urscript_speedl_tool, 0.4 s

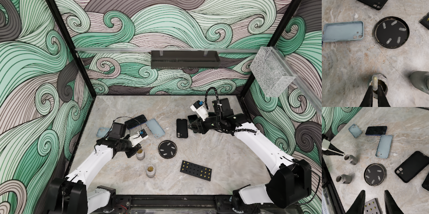R 155 675 447, -70 65 30, 62 35 70, 29. L -113 792 389, 50 79 35, 51 5 -86, 10. Camera 908, 0 77 64, 100 0 0

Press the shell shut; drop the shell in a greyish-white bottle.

speedl(in_tool([-0.003, 0.000, 0.000, 0.00, -0.01, 0.01]), a=5) # right
rq_move(173) # right
speedl(in_tool([-0.019, -0.006, 0.000, -0.04, -0.22, 0.04]), a=5) # left
rq_move(237) # left
